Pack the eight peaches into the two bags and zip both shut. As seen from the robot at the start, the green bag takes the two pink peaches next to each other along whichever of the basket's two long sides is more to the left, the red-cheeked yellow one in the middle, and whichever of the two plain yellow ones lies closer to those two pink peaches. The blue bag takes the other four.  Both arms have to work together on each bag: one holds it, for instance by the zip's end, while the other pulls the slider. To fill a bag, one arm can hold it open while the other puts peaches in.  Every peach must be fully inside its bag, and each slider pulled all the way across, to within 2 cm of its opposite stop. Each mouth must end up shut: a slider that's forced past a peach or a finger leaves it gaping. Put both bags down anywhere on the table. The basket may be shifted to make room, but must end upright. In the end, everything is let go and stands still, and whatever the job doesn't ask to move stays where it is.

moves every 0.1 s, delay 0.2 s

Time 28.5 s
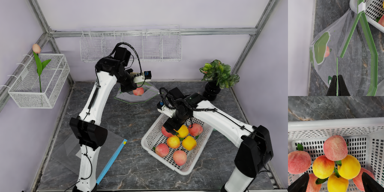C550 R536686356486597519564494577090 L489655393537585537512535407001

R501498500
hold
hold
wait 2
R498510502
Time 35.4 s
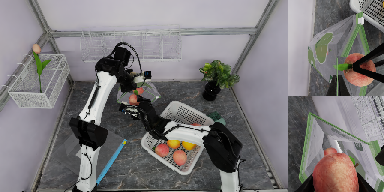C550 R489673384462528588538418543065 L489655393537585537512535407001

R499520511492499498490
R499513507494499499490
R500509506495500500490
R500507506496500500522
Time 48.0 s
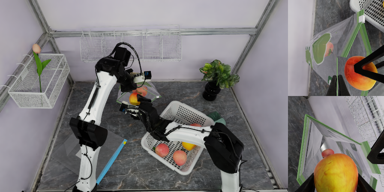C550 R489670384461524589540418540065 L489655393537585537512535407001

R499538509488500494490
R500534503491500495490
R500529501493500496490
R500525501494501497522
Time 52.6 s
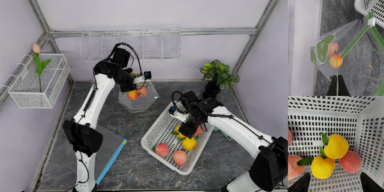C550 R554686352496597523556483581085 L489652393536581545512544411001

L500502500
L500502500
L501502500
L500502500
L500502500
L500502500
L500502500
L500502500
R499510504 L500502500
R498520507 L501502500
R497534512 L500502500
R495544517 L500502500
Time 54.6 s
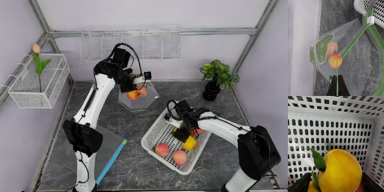C550 R551707357495597524555482582086 L489653393536582545512544411001

R502508506499501500467
R503507505499501500467
R503507504498501500482
R503507504498501500486
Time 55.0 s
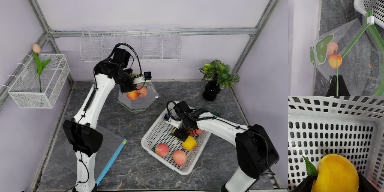C550 R550708357495597525554482582069 L489653393536582545512544411001

R503507504499501499486
R503505503499501499486
R503494500
R503485498
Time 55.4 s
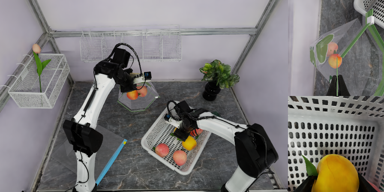C550 R550709358494597524555484582068 L489653393536582545512544411001

R501463493
R499443488
R479429492515493500490
R461426495529485500490
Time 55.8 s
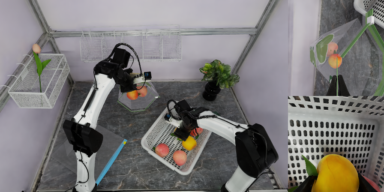C550 R551706357495598521555485582068 L489653393536582545512544411001

R439432497540480500490
R429438506546480501490
R427441515549484504490
R427438521551488508490
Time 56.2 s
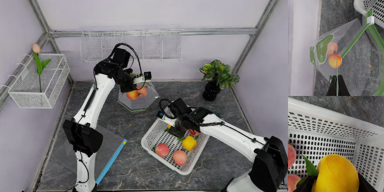C550 R536686354487589544540464584068 L489653393536582545512544411001

R425430524552492514490
R422425524551494518490
R428431522544497519490
R436436518538500519490
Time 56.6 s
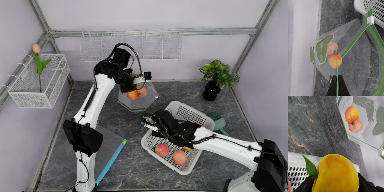C550 R512674356471561574527432568068 L489653393536582545512544411001

R455441514529502518490
R467441510524502518490
R482447506517503516490
R490457504512503513490
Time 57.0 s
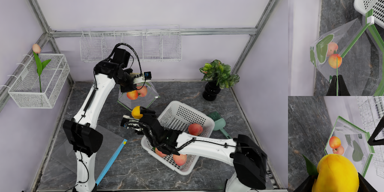C550 R493666361461534586531417546068 L489653393536582545512544411001

R494468501508502510490
R495475500505502508490
R496478499504501507490
R496479499504501506490
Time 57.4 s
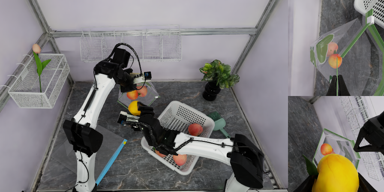C550 R491660362460523589537415539068 L489653393536582545512544411001

R496481499504501506490
R497486499503501504490
R499493499
R501498500
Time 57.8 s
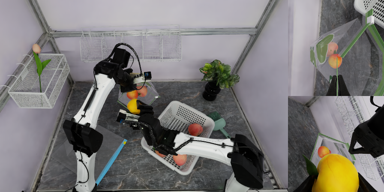C550 R490656362460519590541416536068 L489653393536582545512544411001

hold
hold
hold
R501507504
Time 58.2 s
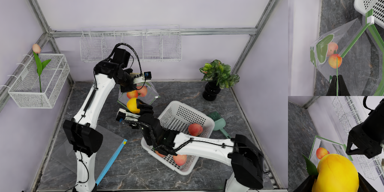C550 R490654362460517590542416534068 L489653393536582545512544411001

R501512508
R502525518
R502540525
R504546532497499498490
R504545532495499497490
R500532529493498497490
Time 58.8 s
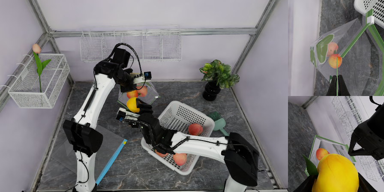C550 R489659367461516591543416534068 L489653393536582545512544411001

R497523526492497498490
R495517527491497499490
R496519527490497498490
R498525527489498497490
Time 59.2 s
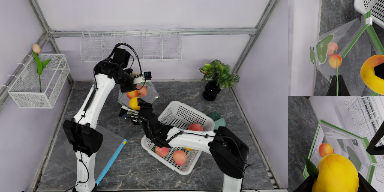C550 R490669376462522590540416537068 L489653393536582545512544411001

R498531526487498495490
R499531522488498495490
R500528519488498496490
R501524513490498497490
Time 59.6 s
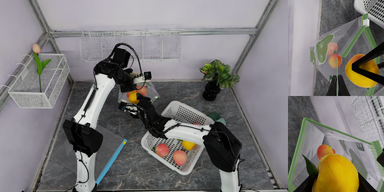C550 R488671386462528588538418543068 L489653393536582545512544411001

R501520509492499497490
R502517505493499498490
R502515502494499499490
R503514502495499499522
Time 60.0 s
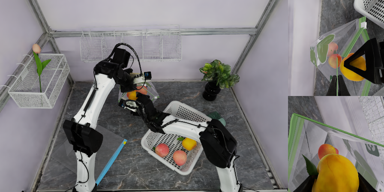C550 R488675390462534586536419547068 L489653393536582545512544411001

R503513502495500499522
R503512503496500499516
R503511502496500499500
R502508501
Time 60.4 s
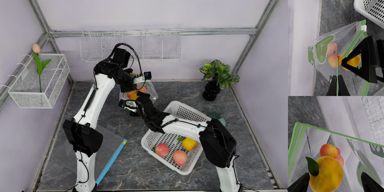C550 R488676390462535585535420549088 L489653393536582545512544411001

R501505500
R503499494
R505494488
R512487473
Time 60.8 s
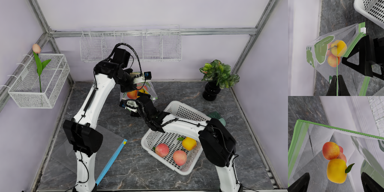C550 R489678390462538584535421551088 L489653393536582545512544411001

R519478459
R525462447
R523448440504501503500
R529452451497502512500
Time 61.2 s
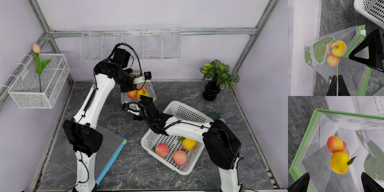C550 R493679384463542583533422554088 L489653393536582545512544411001

R535464464488504520500
R542482483476506531492
R545494494466507540492
R544501499459507546490
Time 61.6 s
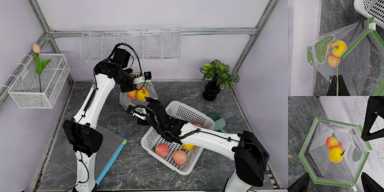C550 R500664370458539582543430556087 L489653393536582545512544411001

R539502497455507549494
R529501492453506551491
R522500489452505552494
R516501489450505551492
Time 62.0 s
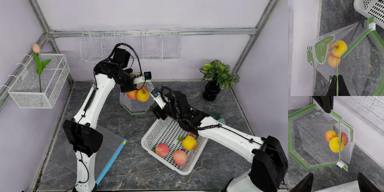C550 R516663375449547572573478565074 L489653393536582545512544411001

R512501490448505550495
R506501492447505549493
R501502495445504547500
R496502498443503545494
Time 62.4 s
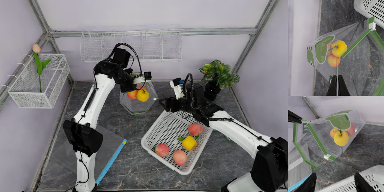C550 R526663378433548556574545549065 L489653393536582545512544411001

R494497501443503543500
R494493502443503540494
R494491503443502539500
R495490502448500533495
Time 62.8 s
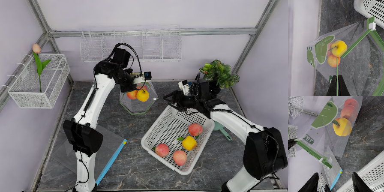C550 R528668381418543537547588501057 L489653393536582545512544411001

R496490502453499529500
R496488499466497522500
R496486498476497516500
R496486496488497510500
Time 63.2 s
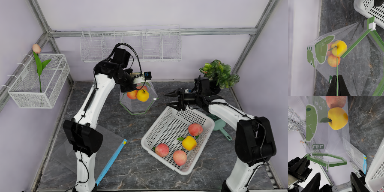C550 R528670384409533523520587454052 L489653393536582545512544411001

R497487497496497506500
R497490497501497504500
R498491498503498503500
R499493499503498502500
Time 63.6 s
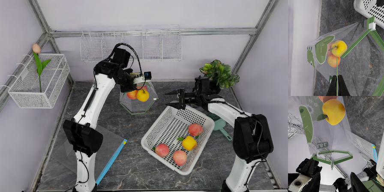C550 R528668384405526516510575435052 L489653393536582545512544411001

R499494499504498501500
R499495498503498501500
R499496499503499501500
R500497499503499500500
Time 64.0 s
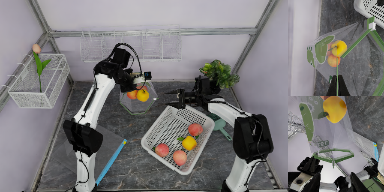C550 R527667384404524515509576435052 L489653393536582545512544411001

R500498500
hold
hold
hold
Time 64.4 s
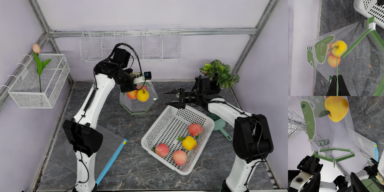C550 R527666384404523515509577437052 L489653393536582545512544411001

hold
hold
R495501500
R490502501499500501500
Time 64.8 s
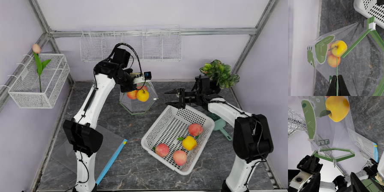C550 R527666384404523515509578438052 L489653393536582545512544411001

R482504503499500502491
R476506506499501502491
R474509505499501501488
R477509505499501501492
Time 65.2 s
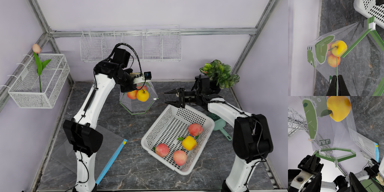C550 R526666385404522515509578438046 L489653393536582545512544411001

R484506506499502500493
R489505506
R492504505500503500483
R493503504500502500485
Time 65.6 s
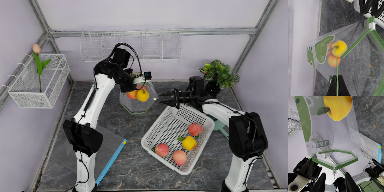C550 R520667385403522514509578437034 L489653393536582545512544411001

R494504503500502500492
R494505502
R494505502
R495506501
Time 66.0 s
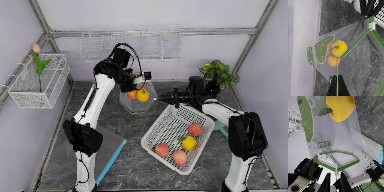C550 R520667386403521515508578438019 L489653393536582545512544411001

R497506501498500500493
R500504500499500500493
R501503500
hold
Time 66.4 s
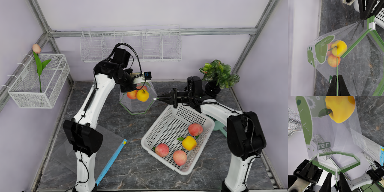C550 R518668386404521516507578438014 L489653393536582545512544411001

hold
hold
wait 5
R501501499499500500495
R500500499500500500495
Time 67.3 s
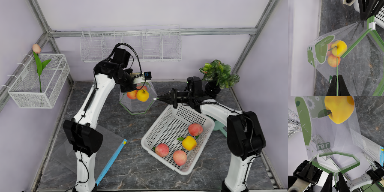C550 R518668386404521516507578438012 L489653393536582545512544411001

hold
hold
hold
hold
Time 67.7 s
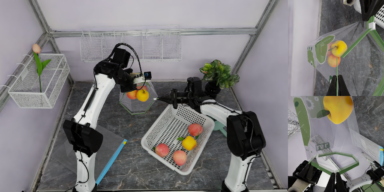C550 R518669386404522515507577437005 L489653393536582545512544411001

R500498500500500500495
R500498500500500500495
hold
hold
hold
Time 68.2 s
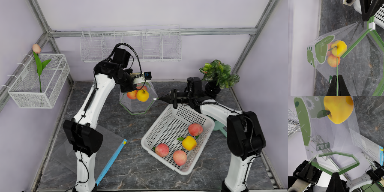C550 R518669386404522515507578437002 L489653393536582545512544411001

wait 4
L500500500500500500525
L500500500500500500525
L501500500500500500517
R500497501 L500499500
R500497501 L500500501
R500497501
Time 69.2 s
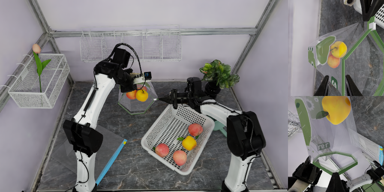C550 R518669386404522515508577436002 L489653393536582545512544411025

R500497501 L498495498
R500497501 L496490495
R500497501 L496484488501500501500
R500497501 L497481481502500502500
R500497501 L509491474509501504510
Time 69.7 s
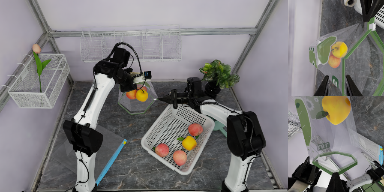C550 R518669386404522515508577436002 L489651393536581545512544411025

R500497501 L522496467517502505510
R500497501 L536498465525502504514
R500498500 L543489479533500500509
L542489491535497496513
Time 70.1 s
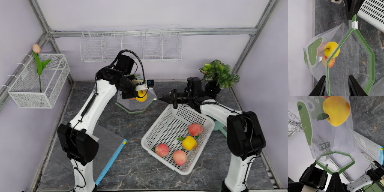C550 R518669386404522515507577436002 L492657383532583545505546411036

L539492496535494493508
L530493503528494492506
L522491508522494491500
L511484514517494491500
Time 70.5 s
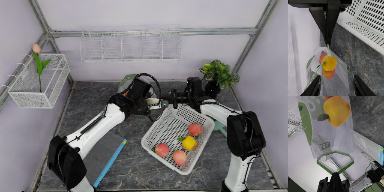C550 R518669386404522515507577437002 L507664373533571562499566425051

L504484512512494492500
L501485508508496494500
L500486505506497495500
L499489502504497496500
